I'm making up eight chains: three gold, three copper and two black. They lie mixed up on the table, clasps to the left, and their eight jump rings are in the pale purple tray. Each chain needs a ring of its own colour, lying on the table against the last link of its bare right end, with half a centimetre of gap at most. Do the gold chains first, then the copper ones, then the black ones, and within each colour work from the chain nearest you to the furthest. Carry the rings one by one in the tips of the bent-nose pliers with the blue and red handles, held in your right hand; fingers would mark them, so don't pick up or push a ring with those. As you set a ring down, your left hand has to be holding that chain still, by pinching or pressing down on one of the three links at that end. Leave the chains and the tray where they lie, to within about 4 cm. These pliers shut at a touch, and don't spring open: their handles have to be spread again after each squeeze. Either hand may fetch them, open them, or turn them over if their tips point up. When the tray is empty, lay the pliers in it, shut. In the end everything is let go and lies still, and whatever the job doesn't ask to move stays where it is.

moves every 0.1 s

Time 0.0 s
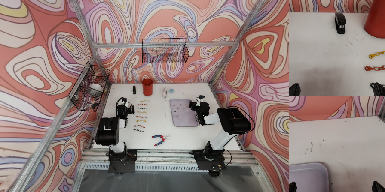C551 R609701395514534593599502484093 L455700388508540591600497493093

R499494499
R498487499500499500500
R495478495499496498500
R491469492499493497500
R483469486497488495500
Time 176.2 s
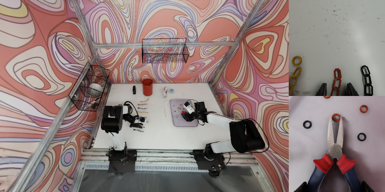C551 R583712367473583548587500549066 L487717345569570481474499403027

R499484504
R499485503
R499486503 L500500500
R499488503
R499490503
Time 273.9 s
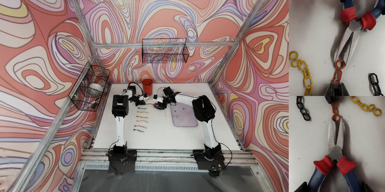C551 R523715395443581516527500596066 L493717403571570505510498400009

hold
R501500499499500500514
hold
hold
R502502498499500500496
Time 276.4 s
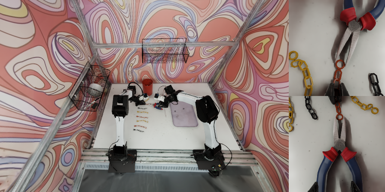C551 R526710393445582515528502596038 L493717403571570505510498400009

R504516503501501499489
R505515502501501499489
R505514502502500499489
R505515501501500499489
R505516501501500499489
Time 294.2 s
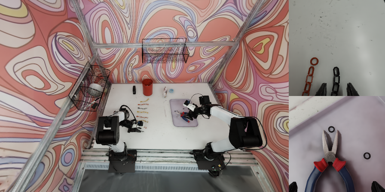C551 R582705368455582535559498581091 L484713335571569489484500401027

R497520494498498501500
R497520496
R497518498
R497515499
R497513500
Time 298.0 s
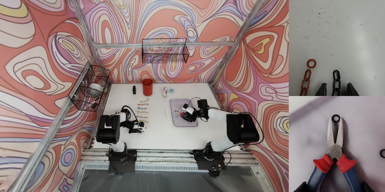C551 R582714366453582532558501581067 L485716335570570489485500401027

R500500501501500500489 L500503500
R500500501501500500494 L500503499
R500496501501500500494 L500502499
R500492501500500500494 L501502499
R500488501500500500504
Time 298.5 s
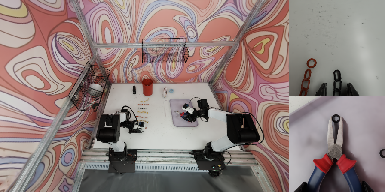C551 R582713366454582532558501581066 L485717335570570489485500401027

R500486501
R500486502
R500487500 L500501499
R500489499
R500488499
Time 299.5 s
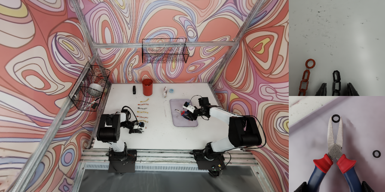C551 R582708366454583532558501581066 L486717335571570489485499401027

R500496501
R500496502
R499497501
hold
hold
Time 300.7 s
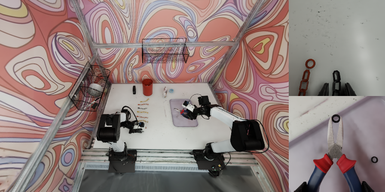C551 R579702365453582534556499583066 L486717335571570489484500401022

R464493476498494500500
R468498478497495500500
R469504477497496500500
R469508475496497500500
R469510475497497500500
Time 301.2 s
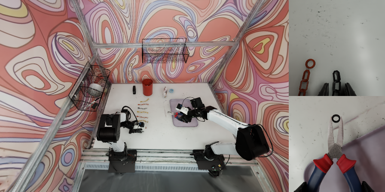C551 R563698355449582527546500589066 L486717335571570489485499401022

R467508478498496500500
R466506481500497500500
R466505483501497500500
R466505482501497500500 L500500500500500500494
R466505483501497501500 L500500500500500500494
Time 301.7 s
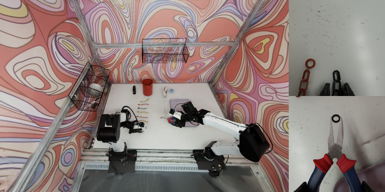C551 R548698346447582521537501593066 L486717335570570489485499401018

R467505484501497501500 L500500500500500500490
R466507484501497501500 L500500500500500500492
R464509484501497500500
R464508486501497500500
R462509488502497501500
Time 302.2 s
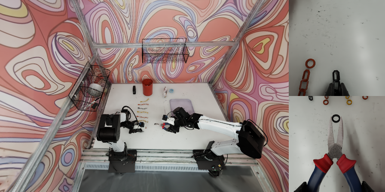C551 R535701335446583514528502596066 L486717335570570489485499401009

R459508490503498502500
R459509491503497503500
R463512493503498503500
R468512496503499503500
R472512498503499503500
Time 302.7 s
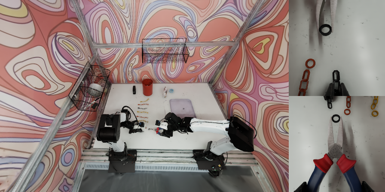C551 R524706329446583510522502598066 L486717335570570489485499401009

R477508500503500503500
R481508503504500504500
R483508503504500504500
R485510503503500503500
R488512501502500502500
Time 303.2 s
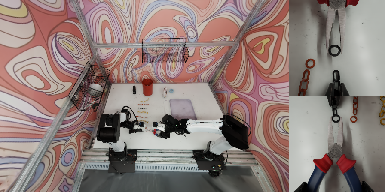C551 R519708328444582510520501598066 L486717335570570489485499401009

R490513501
R491512501
R493514501
R495514500
R497512500
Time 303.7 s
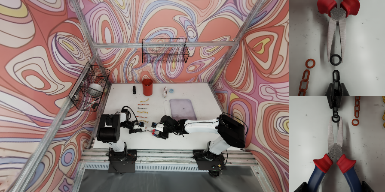C551 R517710328443581511520501598066 L486717335570570489485499401009

R498511500
R499510500
R499511500
R499511500
R500509499
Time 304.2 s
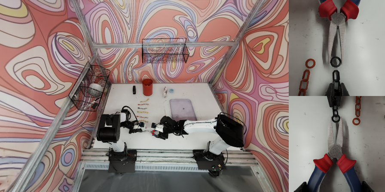C551 R517712328443581511520501598066 L486717335570570489485499401009

R500505500
hold
hold
hold
hold
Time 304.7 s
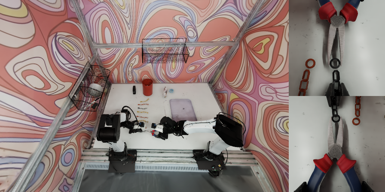C551 R516713328442581512521500598066 L486717335570570489485499401009

hold
hold
R500503499
R500505499
R500506499
R500504499
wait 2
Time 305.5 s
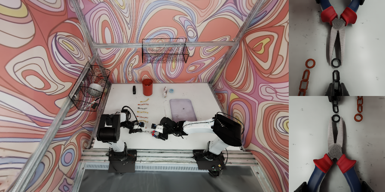C551 R516715328443581512521500598066 L486717335570570489485499401009

hold
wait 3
R500500500500500500507
hold
R500500500500500500514
hold
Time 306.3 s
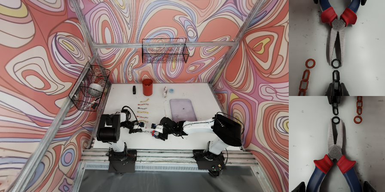C551 R516714328442581512521500598075 L486717335570570489485499401009

hold
R502502499500500499496
R502501499500500499504
R502500499
R500486500501500502500
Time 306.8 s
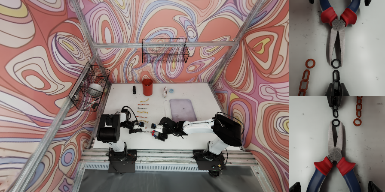C551 R515714328441580513520499598082 L486717335570570489485499401009

R498473502503500505500
R498464501503500505500
R499459501502500503500
R505472499500501499500
R512485497498501495500
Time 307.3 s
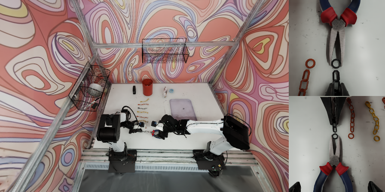C551 R514703329437577515520498598082 L486717335570570489485499401009

R520499494496502492494
R522504494496502490494
R516503497498502493489
R511502499499501496489
R507500500500501498489
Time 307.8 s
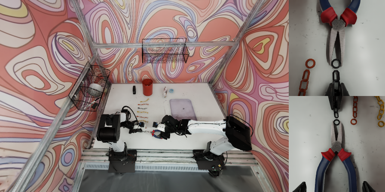C551 R519705327444582513521499598067 L486717335570570489485499401009

R506501500500501499489
R506506500500501499489
R505510500500501499489
R503513501500501500489
R501515502500501500489
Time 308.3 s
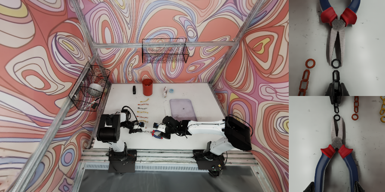C551 R520708326444582513522499598047 L486717335570570489485499401009

R501517502500501500489
R501515502500501500489
R500510503500501500489
R500508503500500500489
R501510502500500499489
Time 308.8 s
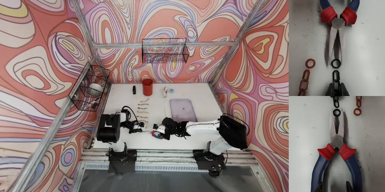C551 R520713327444582513522500598026 L486717335570570489485499401009

R502511502500500499489
R503512502500500499489
R503509502500500500489
R502505502500500500491
R502503502500500500494
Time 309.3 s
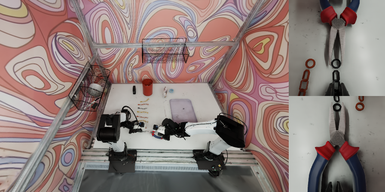C551 R520716326444582513522500598005 L486717335570570489485499401009

R502502502500500499495
R502502501
R503503501
R503503501
R502502501
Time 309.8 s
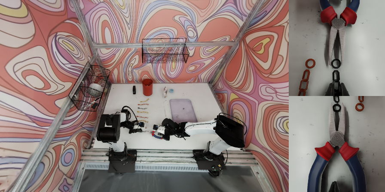C551 R520716326444582513522500598000 L486717335570570489485499401009

R502501500
hold
hold
hold
hold
hold
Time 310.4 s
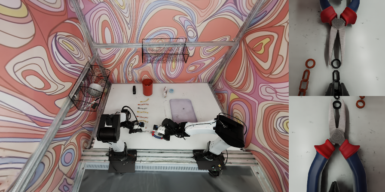C551 R520716326445583512522500598000 L486717335570570489485499401009

hold
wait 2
R500499502
R501499503
R501499503
hold
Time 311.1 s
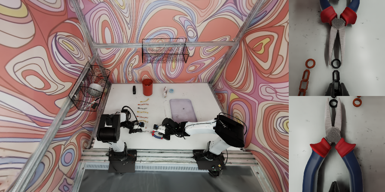C551 R521716327446583513522499597000 L486717335570570489485499401009

hold
R499499499
R499499499
R499499499
R499499499
R499499499
R499499499500500501540
R499499499500500501540
R499499500500500501529
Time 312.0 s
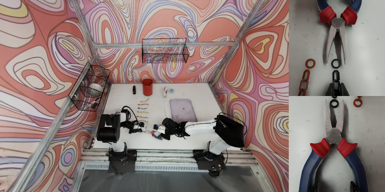C551 R521716327445583512522500598040 L486717335570570489485499401009

R499499500500500501507
hold
hold
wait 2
R499499500500500501494
R499499500500500501494
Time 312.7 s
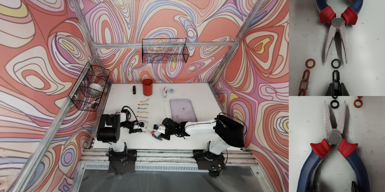C551 R521716327445582512522500598040 L486717335570570489485499401009

R497486501502500503489
R496474502503501505490
R497464502503501505493
R499462501502500503500
R498474498500504499500
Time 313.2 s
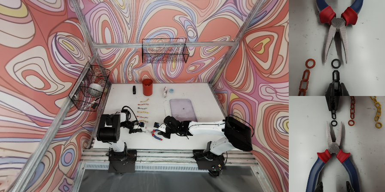C551 R519706328439577515522498598028 L486717335570570489485499401009

R497486494498507497500
R497498491497512495505
R497502489497515495505
R495501492498517495506
R494500496498519496500
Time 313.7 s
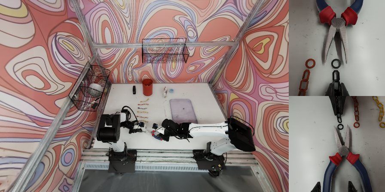C551 R516704323442579518531501595034 L486717335570570489485499401009

R492501495499522495506
R492504493499525494505
R496507496499520494500
R501508503500516496500
R507513509501510496500
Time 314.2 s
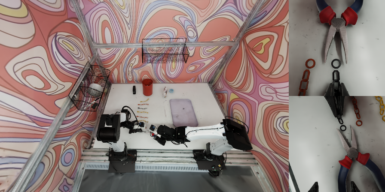C551 R513705319448581526547502588039 L486717335570570489485499401009

R507516510502505497500
R506522508502502497500
R505523506502502497500
R502520505502502497500
R500515504
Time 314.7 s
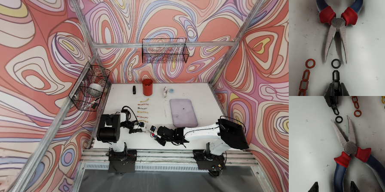C551 R514711320450582526549502587039 L486717335570570489485499401009

R500511505
R502512504
R502513504502501498500
R503514504502501498500
R503515504502501498500
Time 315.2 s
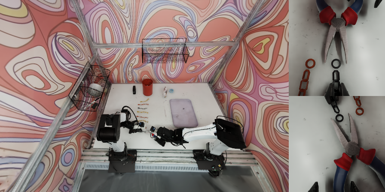C551 R514714320449582527549502587039 L486717335570570489485499401009

R502512504502501498500
R502508504502501498500
R502506504502501498500
R503505504502501498500
R503506503502501497500
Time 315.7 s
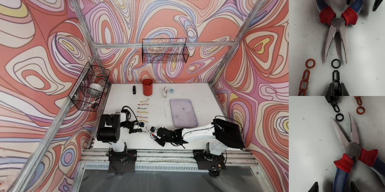C551 R513715320449582527549502587039 L486717335570570489485499401009

R504506503502501497500
R504506503502501497500
R503504503502501498500
R502502503
R501501502
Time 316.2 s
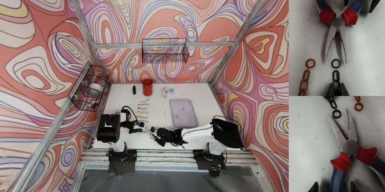C551 R514716321451582528549500587039 L486717335570570489485499401009

hold
hold
hold
hold
R500500499500500500492
R500500500500500500492
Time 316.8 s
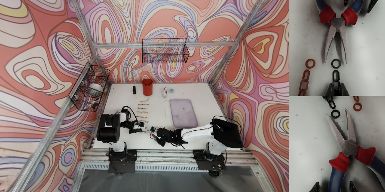C551 R514716321451582529550499587034 L486717335570570489485499401009

R500500500500500500484
R500500499500500500484
R500500499500500500484
R500500499500500500487
R500500499499500500489
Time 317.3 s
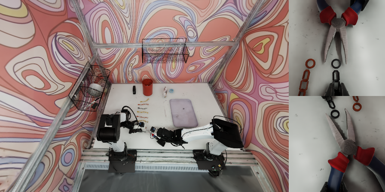C551 R514716321451582529550499587016 L486717335570570489485499401009

R500500500499500500493
R500500499499500500493
R497487500501500504493
R494475501502500509490
R494463501502500508490
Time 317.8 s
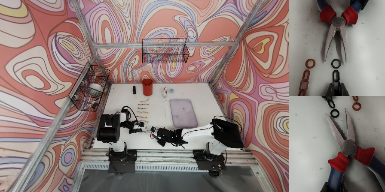C551 R515715321451582529550499587016 L486717335570570489485499401009

R494452501502500508490
R497449505502503507490
R501451509501506506490
R514462516501512505490
R526471523500518503490
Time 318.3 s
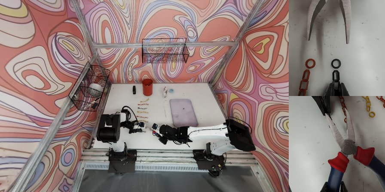C551 R517703322449580532554501584016 L486717335570570489485499401009

R535479528500522502490 L500500500500500500519
R539485529500524502490 L500499500500500500519
R533490522500520501490 L500499500500500500511
R533491522500520501490
R534490523500521502490
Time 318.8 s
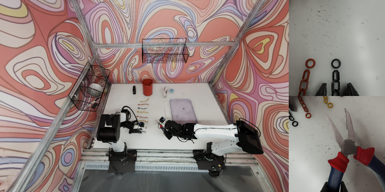C551 R531702331460582541572501569016 L486717335570570489485499401027

R530489522501519503490
R532489523502520503490 L500494503503500500500
R533490523501520502490 L500489506507500500500
R530490521502518502490 L500489507507500499500
R532490522502519502490 L500486504504500499500
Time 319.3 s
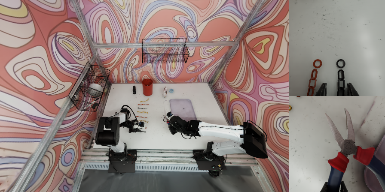C551 R543701339471583548586501551016 L486715336570571493485506401027

R535490523502521501490 L500485501
R531490521502518501490 L500484501
R533490522502520501490 L500484503
R535490522502520501490 L500487502
R531490520502518501490 L500490501
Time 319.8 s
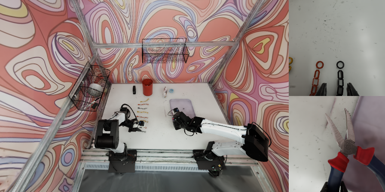C551 R556701347484584552596500529016 L486710336570571493485505401027

R533490521502519501490 L500492501
R534491522502520501490 L500494502
R530490521503518501490 L500495503
R531494522503518501490 L500496504
R531498523503519500490 L500496505
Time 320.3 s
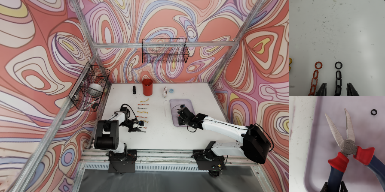C551 R568702353497585552600499508016 L486710336570571492485505401027

R528500521503517500490 L501496504
R524505519503515500490 L501498502
R519506518504513501490
R517508517505512501490
R512504514505509501490
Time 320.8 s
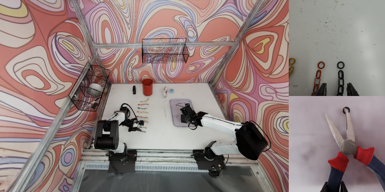C551 R577708358506587550600498491016 L486709336570571493485505401027

R508502512506507501490
R505501512506506501490
R506502512505506501490
R506502511505506500490
R506501511505505500490
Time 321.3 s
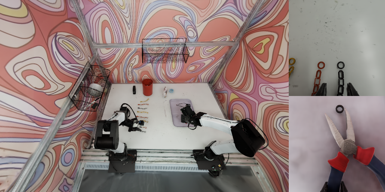C551 R579711359508586550599498487016 L486709336570571493485506401027

R504501509505504500490
R504502509505504500490
R504501508505504500490
R503498508505504500490
R503494508505504501490
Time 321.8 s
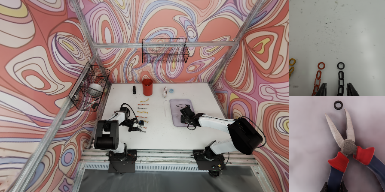C551 R579714359509586550599498487016 L486709336571570493485506401027

R503493508505503501490
R503493508505503500490
R503493507505503500490
R502494506504502500490
R502495504503502500490
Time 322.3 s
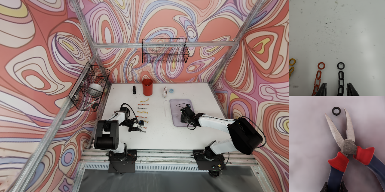C551 R580714361509585552599498485016 L486709336571570493485506401027

R501496502
R501497501
R500497501
R499498501
hold
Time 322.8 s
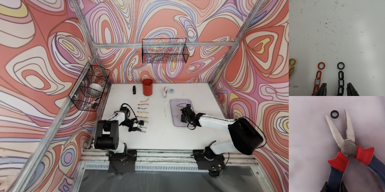C551 R580713361510584553599498483016 L486709336571570493485506401027

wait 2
R500501500499500501504 L500495504500499500500
R500503500 L501489507500498500500
R500505500498500501500 L502486521500494500500
R499506499 L504485533499490500500
R498507498 L505490542497486500500
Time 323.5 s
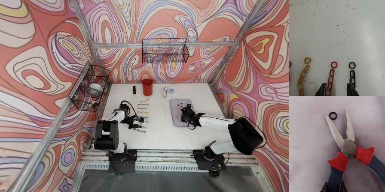C551 R581713362511584553598499482016 L486705343571570499490509401027

R498508498 L506496545495484500500
R498509498 L507501544494484499500
R498509497497499500500 L507501547495483499500
R499509496497499500500 L506501550496482500500
R499509496497499500500 L507500553497482500500
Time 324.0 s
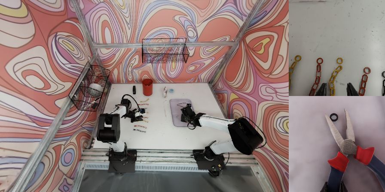C551 R581713362510584554598499482016 L488704358572569508508503400027

R499509496497499500500 L506501555498481500500
R498508497497499500500 L505503556498481501500
R498505498 L504504556498481502500
R498502499 L504508557498481502500
R498500499 L503512556498481502500
